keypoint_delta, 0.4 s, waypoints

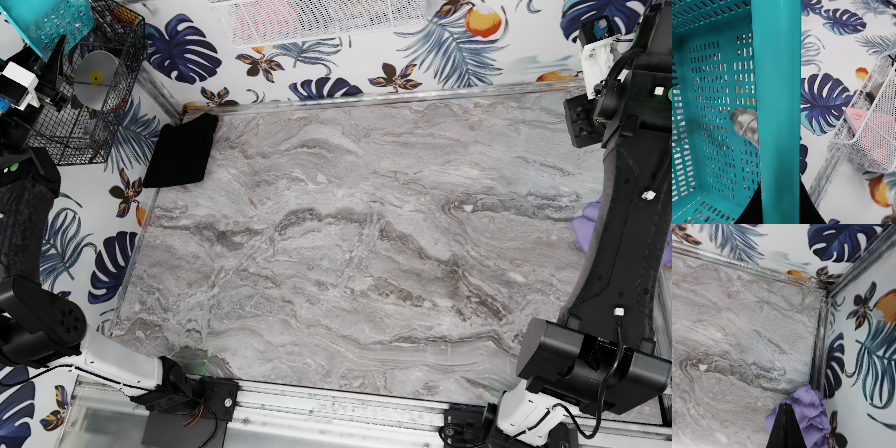R 251 540 401, 11 78 62, 98 -19 6, 0. L -511 325 514, 67 -34 66, 57 80 -17, 11. Camera 843, -21 88 43, 97 24 0

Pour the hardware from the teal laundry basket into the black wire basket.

R500500500500500500500500500 L494525509481453494490475488
